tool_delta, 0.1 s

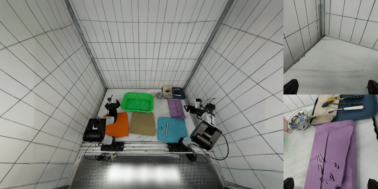R 481 732 454, -25 58 77, 93 35 4, 92. L -322 742 529, -37 23 90, 92 -6 39, 92. Camera 901, 0 76 65, 100 0 0

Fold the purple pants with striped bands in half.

R503499498500501499501 L500500500
